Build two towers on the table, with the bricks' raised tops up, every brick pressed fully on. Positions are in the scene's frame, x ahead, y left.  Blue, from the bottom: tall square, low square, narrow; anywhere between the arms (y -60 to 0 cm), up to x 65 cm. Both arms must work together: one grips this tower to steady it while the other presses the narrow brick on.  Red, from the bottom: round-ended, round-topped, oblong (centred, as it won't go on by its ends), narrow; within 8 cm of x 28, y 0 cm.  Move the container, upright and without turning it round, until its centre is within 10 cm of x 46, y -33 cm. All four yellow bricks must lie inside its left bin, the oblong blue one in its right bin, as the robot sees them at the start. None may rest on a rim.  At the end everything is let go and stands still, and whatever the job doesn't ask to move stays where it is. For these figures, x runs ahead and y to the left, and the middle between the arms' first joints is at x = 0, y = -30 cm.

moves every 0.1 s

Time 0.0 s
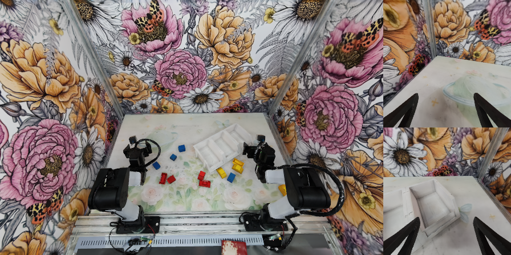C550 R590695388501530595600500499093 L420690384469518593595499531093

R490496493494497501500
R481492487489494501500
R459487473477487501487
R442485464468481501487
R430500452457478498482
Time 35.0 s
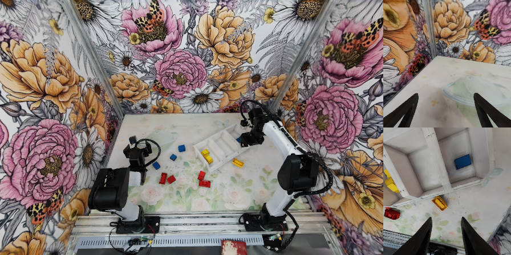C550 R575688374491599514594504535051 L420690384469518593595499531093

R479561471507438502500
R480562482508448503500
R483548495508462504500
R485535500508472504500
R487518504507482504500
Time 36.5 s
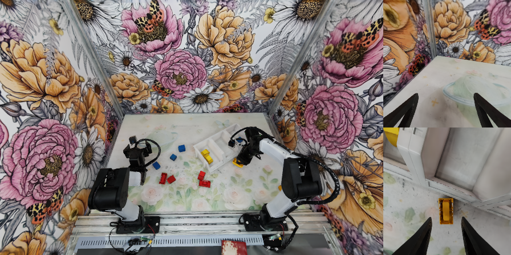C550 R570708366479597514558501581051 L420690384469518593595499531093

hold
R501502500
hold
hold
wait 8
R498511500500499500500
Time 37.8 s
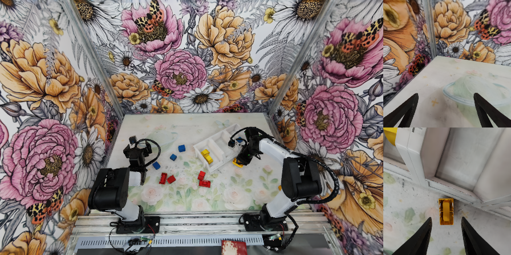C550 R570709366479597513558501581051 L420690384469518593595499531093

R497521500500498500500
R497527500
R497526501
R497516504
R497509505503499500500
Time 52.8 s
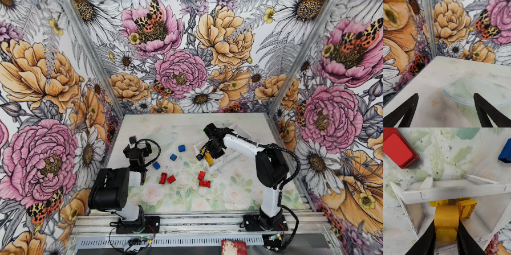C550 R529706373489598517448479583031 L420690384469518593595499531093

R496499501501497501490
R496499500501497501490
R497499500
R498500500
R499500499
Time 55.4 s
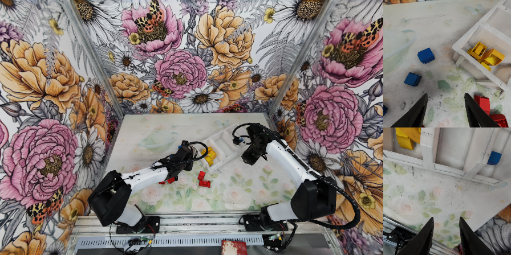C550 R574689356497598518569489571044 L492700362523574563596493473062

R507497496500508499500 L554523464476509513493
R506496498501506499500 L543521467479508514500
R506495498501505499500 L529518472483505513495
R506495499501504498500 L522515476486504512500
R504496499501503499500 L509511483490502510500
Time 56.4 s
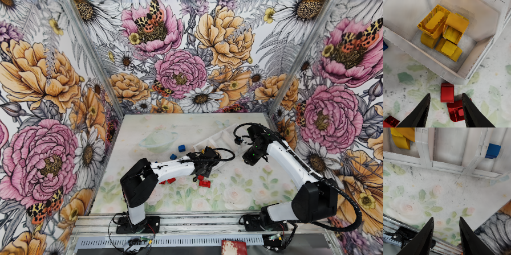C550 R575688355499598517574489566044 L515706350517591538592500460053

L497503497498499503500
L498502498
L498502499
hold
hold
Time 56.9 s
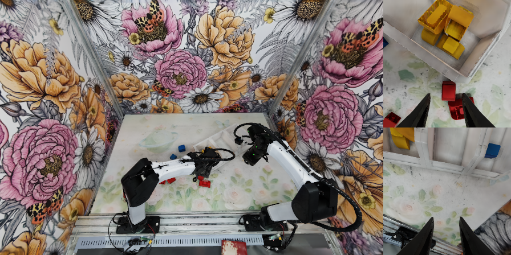C550 R575688355499598517574489566044 L514707350515592536592501461053

R499499502
hold
L502510498501502499500
L504521495501503499500
L503528496
L501531495
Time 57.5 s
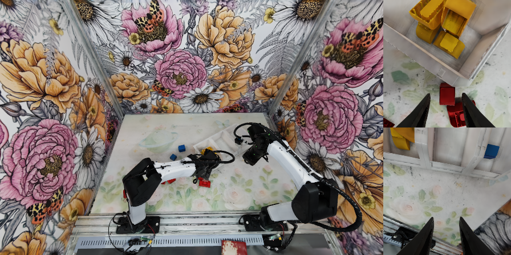C550 R575688355499598518574489566044 L515712349515592536592501460053

L501523498
L502514499
L502508499
L500506498
L498506497
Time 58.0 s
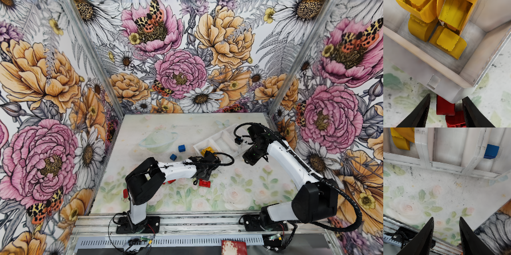C550 R575688355499598518574489566044 L516715350516591537592500460053

L497506497
L497507496
L497506496
L498505497499501501468
L500502498500501501468
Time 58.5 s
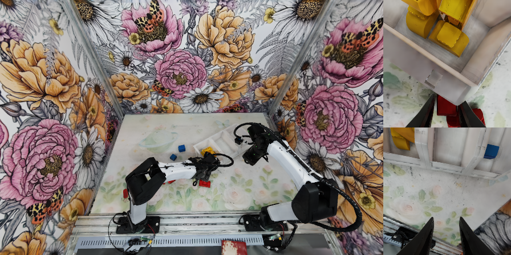C550 R575688355499598518574489566044 L515717349516592537592500460034

L501501499500501500483
L500501499500501500492
L499501500500501500492
L499501500500500501492
L499489499
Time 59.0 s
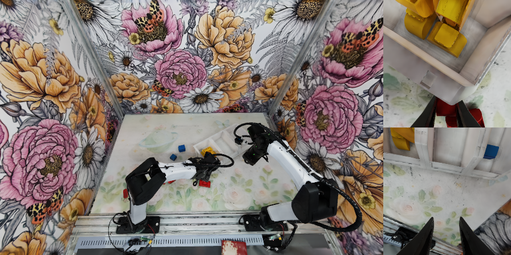C550 R575688355499598518574489566044 L516717349516591537591500459030

L498477499
L485456499498504504490
L475436500497508506490
L451435500494518508490
L427447500490525511490
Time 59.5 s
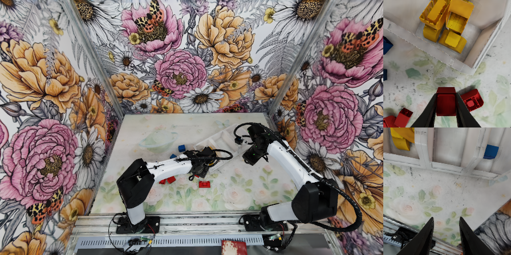C550 R575688355499598518574489566044 L507703349514594532587504450030

L408472494486531512490
L404490486484536512490
L406500480484541506490
L412499480487543499490
L418497483493543490490
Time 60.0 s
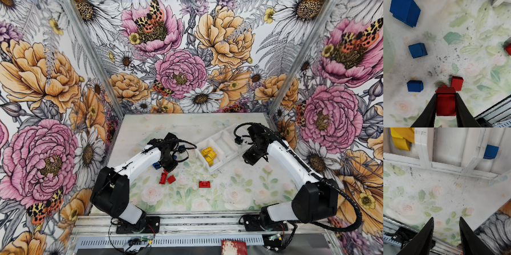C550 R575688355499598518574489566044 L471701350510599513568502427030

L424498485497544485490
L431507486504543482490
L437515488509542480490
L455524489511536482490
L471529496513530484490
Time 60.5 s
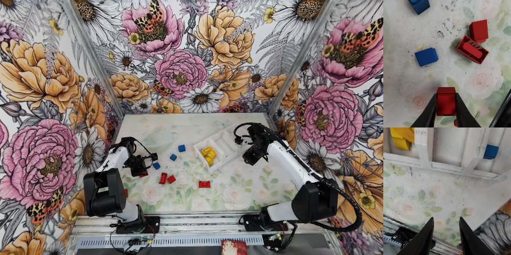C550 R575688355499598518574489566044 L436707346529596505539493408030

L492526500511523488490
L502520504510515491490
L506511506508509494490
L505507505506504495490
L504502504504501495490
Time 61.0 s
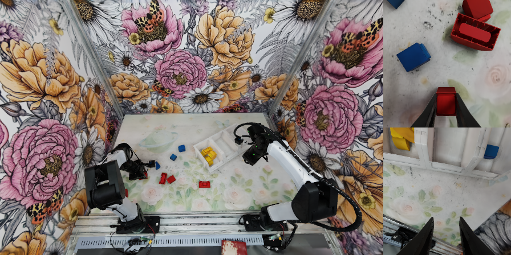C550 R575688355499598518574489566044 L433717346537593506519499402030

L504501501502500496490
L504500500500499496490
L503500499500499497490
L503500499500499497490
L503501499500499497490
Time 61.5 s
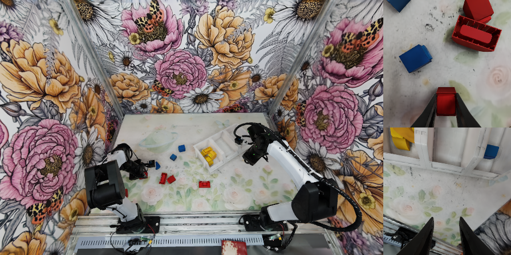C550 R575688355499598518574489566044 L434717347538592508518501402030

L503500498
L502500498
L502500498
L502500498
L502500498
L502500498
L502501498
L501500498499500499521
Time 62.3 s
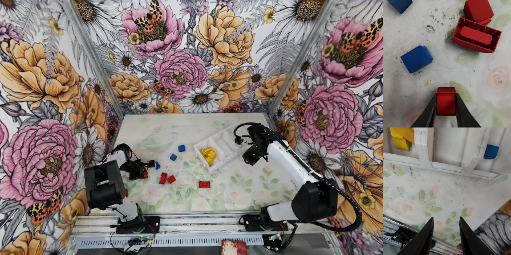C550 R575688355499598518574489566044 L434717347539592508519501402033

L501500498499500499521
R488498498502498501500 L501488499499500500515
R476495497503496502500 L499473502
R451492495506492505507 L494448502499493502500
R432488493509490509507 L490426504498485504500
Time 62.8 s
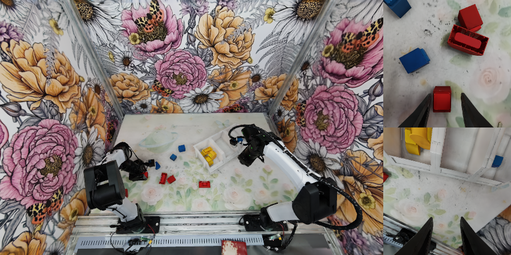C550 R566688354496598520569488572049 L434712346541591506521497402050

R419488492511489512509 L482427500494470507500
R414488493512490515505 L477440490487457509500
R411491493511490518508 L479462483484459508500
R410495494509490519505 L481474484486464507500
R408500496507489519508 L486482491492477507500
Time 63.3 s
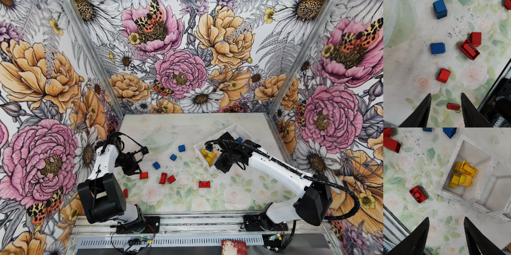C550 R536686349479594528555488583060 L429695345533594510555489417050

R406503496506488519505 L488485495497486507500
R404500497506487521508 L490486500500492506500
R402496496506487523506 L491486502502495506500
R401497496505486523508 L491486503503497506500
R400500495504485523505 L491487503503498506500
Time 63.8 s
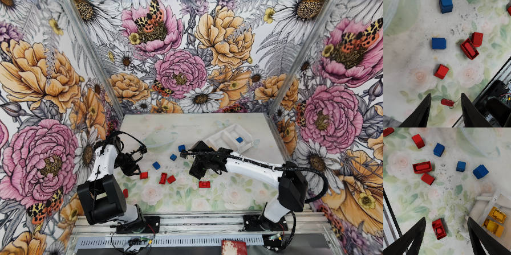C550 R501691345457587526539492592073 L428694343531595508564485425050

R404511494502484523507 L492489503503499505500
R408521493501484522505 L495493501502499504500
R419526493500485520506 L497498500
R425527493500485519500
R441515494501488517500
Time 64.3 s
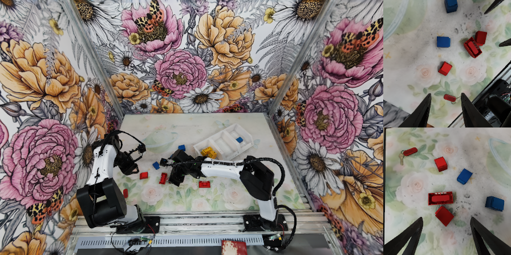C550 R470706342439578514523500597082 L426691343526596511566491425050

R453505495502490516500
R469494497502493512500
R479488498502495510500
R486489498502496507500
R490493497502497505500
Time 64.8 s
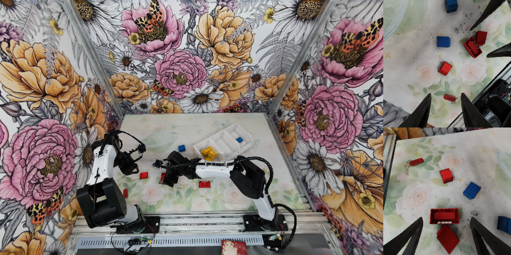C550 R460708341431571511517501599082 L426691343526596511566491425050

R492495497501497504500
R493496497501497504500
R494497497501498503500
R496499498
R498501498
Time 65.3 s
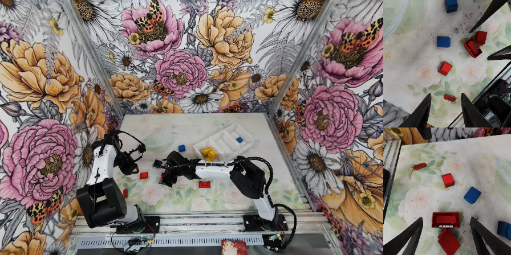C550 R458706341428568510514501599082 L426691343526596511566491425050

R500502499
R502503501
R502503501
R502502501
R502502501
R502502500
R502502501
R502502501
R502502500
hold
R499508500
R497514500
R496526500
R497534500
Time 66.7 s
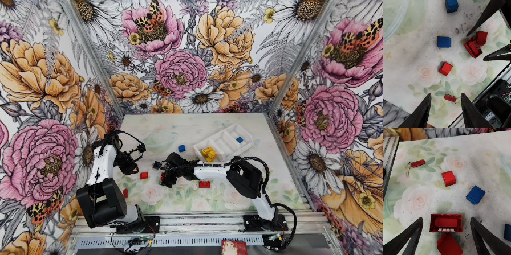C550 R457710341428569510514501599082 L426691344526596511566491425050

R498527500
R499518499
R498505500
R497498500
R498498500
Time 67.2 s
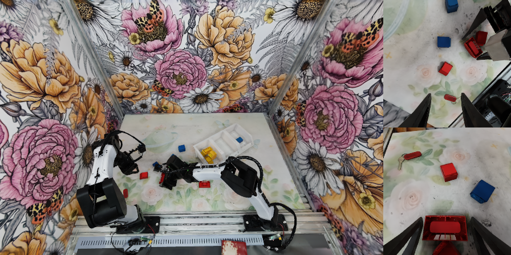C550 R457718341428569509514501599082 L426691344526596511566491425050

hold
hold
hold
R500501499500501500466
R501501499500501500466
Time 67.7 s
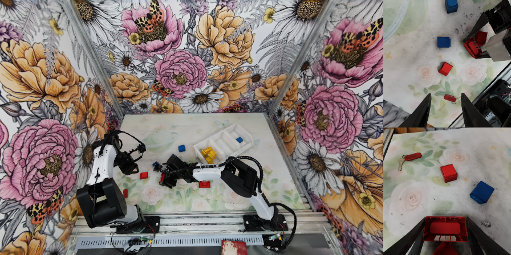C550 R457717341428569510514501599067 L426691344526596511566491425050

R501501499500501500481
R502501499499501499486
R502501500499501499486
R502502499499501499486
R502491499 L505498503503497499500
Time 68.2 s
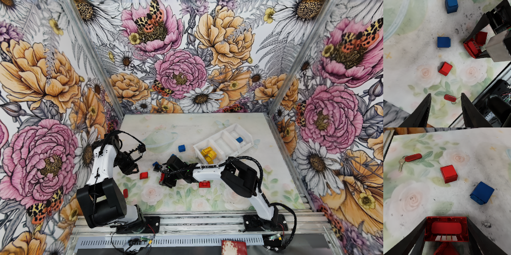C550 R456717341427568510514501599063 L426691344526596511566491426050

R502480499 L510496507505494498500
R506458505493505501490 L516493511509490497500
R510436511487510503490 L522491513512487496500
R517427529472521510490 L526488516515483493500
R522423543459530517490 L528486520518480491500
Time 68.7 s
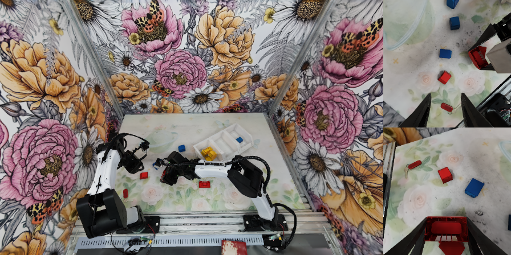C550 R461708344429570508526517595063 L434689347528593525574496433050

R530431554448536520490 L536482528522477484500
R534441552441537520490 L543478535526474478500
R531443545438535521490 L548473541527475470500
R529437541437533523490 L549468545527477464500
R527431542437531524490 L549464549525482458505
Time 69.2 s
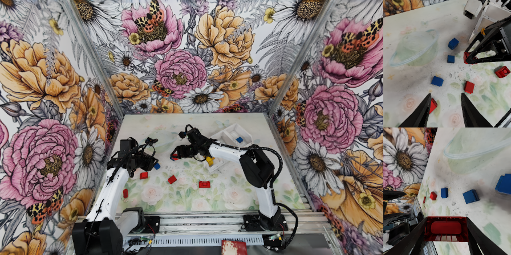C550 R476695368419559504556575535063 L452685356541573555587488451051

R527428542437529524490 L550460549524487455505
R526433540441525522490 L550455548521493452505
R525442535445521519490 L551451547520499451500
R518458523455513515490 L551452546517504454500
R513471517462509512490 L551453543516507459500
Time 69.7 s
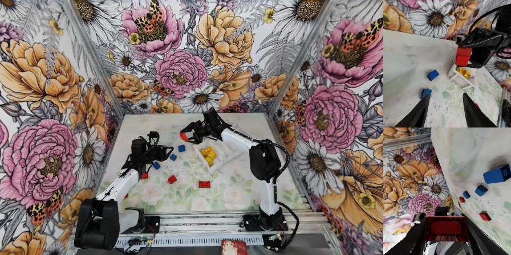C550 R488676386409540503537586464063 L472680371567536565573449454056

R505484506475503508490 L542457535515505471500
R501489501485500505490 L531461528515502482500
R499489499493499504490 L516462519514500490500
R499487501498498503490 L507465515513498494500
R499487502500498503490 L500472511511497496500
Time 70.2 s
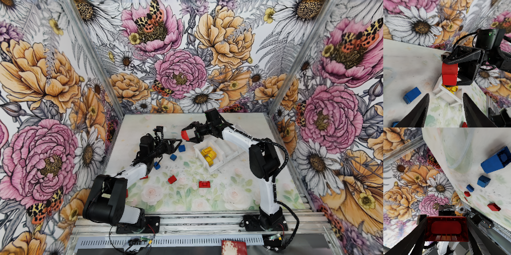C550 R488676386408538499533578447063 L482675378575519563560439447056

R499487502501498503490 L499480509509497498500
R499490501501498503490 L499483508508497498500
R499496500 L499484507507497499500
L499486507506497499500
L499490505505498499500
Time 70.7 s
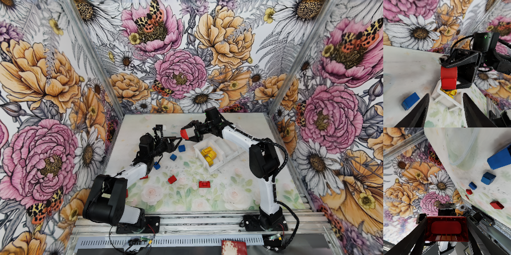C550 R488673386407535497532579448063 L482671379575514565559441445056

L498494503503498500500
L499498502
hold
hold
hold
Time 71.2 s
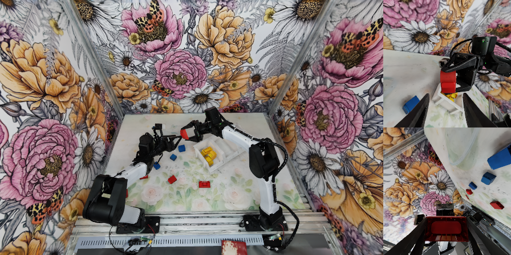C550 R488673386406535497532579448063 L482669380574512566560442444056

L500502499
L500502499
L500502499
L500502499
L500502499
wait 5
L505498503499502499500
L511497507497503499500
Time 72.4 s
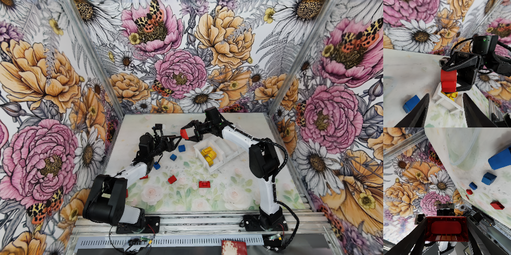C550 R487673386406535497532580449063 L482669380574513566560442444056

L516498511497503499500
L518502513496502499500
L515507511496500499500
L512508511496499499500
L506505508497499499500
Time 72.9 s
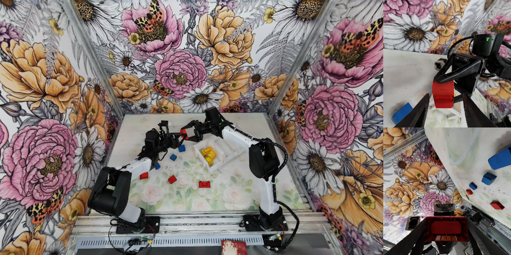C550 R487673386406535497532580449063 L489669384577515563558441443056

L502502506
L499500504
L499501502
L499501502
L499501502
L500501502
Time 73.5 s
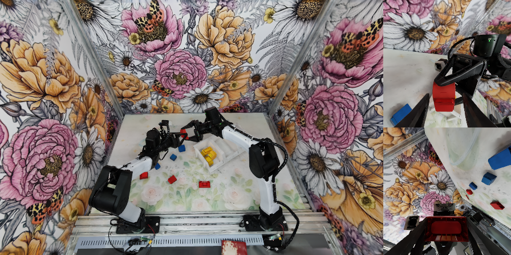C550 R487673386406535497532580449063 L489670385576515563558440444056

L500501502
L500500502500499499465
L500499501501499499465
L500499500501500500480
L500498500501500500491
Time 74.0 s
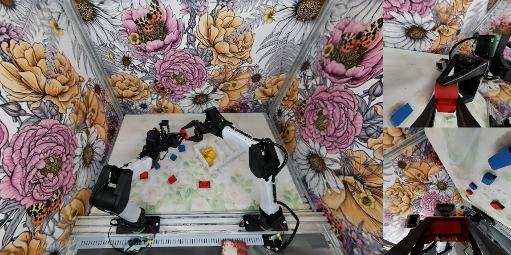C550 R487673386406535497532580449063 L489670385576515563558439445031

L500498500501500500491
L500498500501500500491
R501500500500500500520 L500498500
R501500500500500500520 L500498500
R510496500500500500516 L491496493
R520493500 L482495485
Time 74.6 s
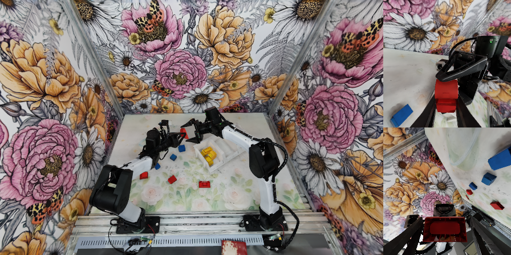C550 R488673387406535497531580449082 L488669385576514564558440445031

R534487488512497497500 L469505474483492497490
R544481473523492495500 L457517464465484494490
R542482450540485491491 L455533461447476491490
R536484437554479489491 L453550462435469489490
R531497432562474487489 L451567462427462489490
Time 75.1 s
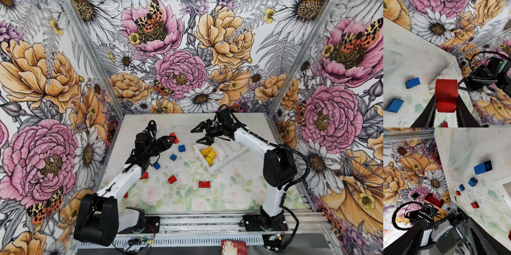C550 R503669376410543502542590485072 L474670375562533571558420486031

R528511432564471484494 L448569460425457490490
R527521434564468482492 L445564456428452493490
R528525437564467481495 L444559451431449496490
R529533439563465480492 L443559447433446500490
R529541441561464480494 L442561443433445504490
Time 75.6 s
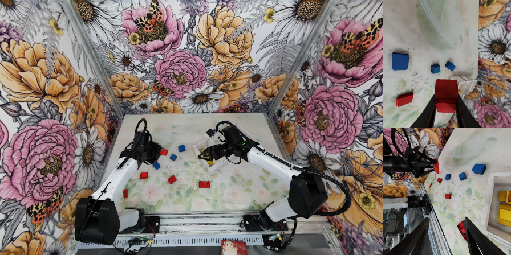C550 R513677351418557506547560565060 L456687366531579553532439573031

R525556450553467482494 L441560439437445509490
R522565460546471484500 L441554435441446513490
R516564473538476488500 L449547441454458512490
R512555481532480491500 L457541449465469511490
R506534490526485496500 L470529459478482508490
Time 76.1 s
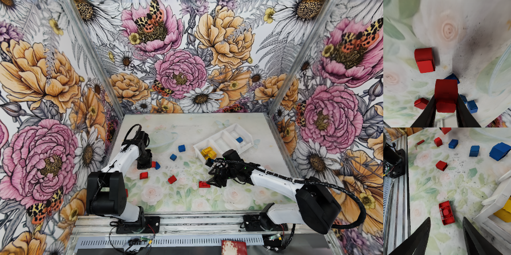C550 R521702335428569507528519594056 L440704356505599515489486598031

R503521494521489499500 L481522466484490505490
R500510498514493500500 L488517469487495503490
R501505498508496501500 L490513474489497502490
R501502497504498501500 L493511475489498501490
R502504495 L494510475489499501490
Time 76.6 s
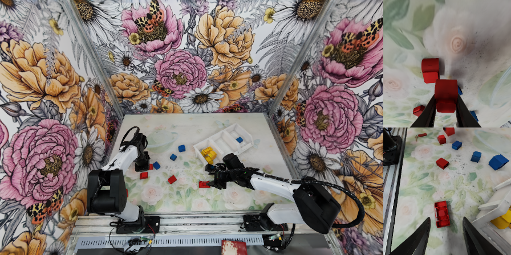C550 R521706335427567514519501598056 L435708353501599511481489598031

R504506493 L496510474489499501490
R504507492 L497510474489499501490
R503505493 L497509474489499501490
R501501495 L497509474489499501490
R500498498 L497507476490499501490
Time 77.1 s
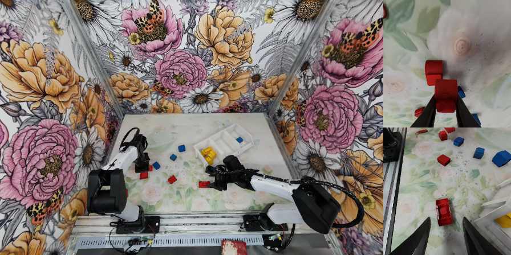C550 R521708334428568513519501598056 L435709351501600508481492598031

R500498499 L498505481491500501490
R500498499 L499503487494500500490
L499501492496500500490
L500500496
hold
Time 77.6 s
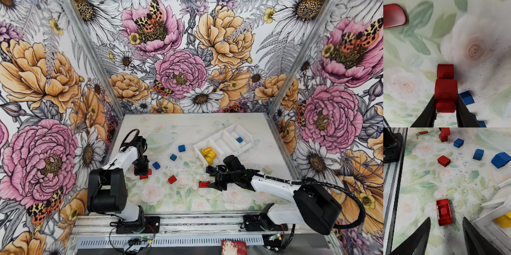C550 R521707334428568513518501598056 L434710347500600501480499598031

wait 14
L499500501
L498501501
L497502500501501500490
L496503500
L495504499
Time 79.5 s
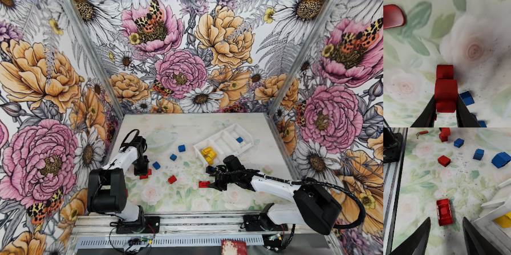C550 R521707333428568513518501598056 L434711347500600501481499598031

L495504498500501500490
L495504498
L495504498500502500490
L496503498
L498502499
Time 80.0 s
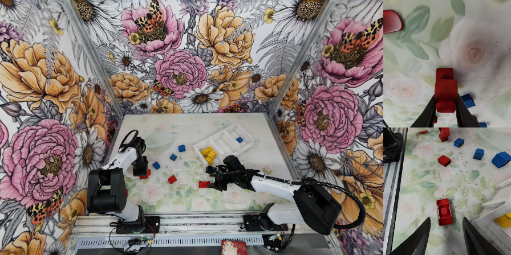C550 R521707333428568513518501598056 L433712347500600502483498599031

L498502499
L498501499
L499501498
L499501498
hold
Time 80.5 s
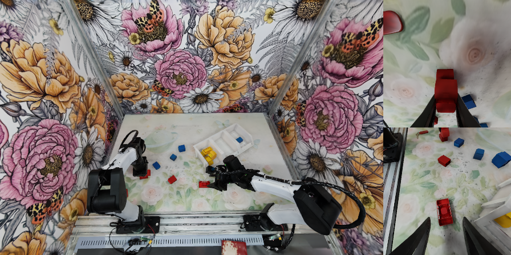C550 R521707333428568513518501598056 L432712346500600501483499599030

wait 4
L500498500
L499497499
L499497499
L500497499
L500499500
L500501499
L501501499
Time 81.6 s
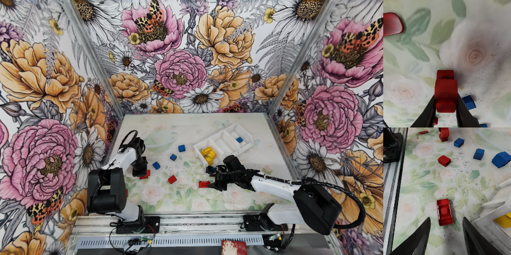C550 R521707333428568513518501598056 L432712346500600501483499599030

L501500500
L500499501
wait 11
L501500500
L503500501
L502500501
L502500501
hold
hold
hold
hold
hold
hold
hold
hold
hold
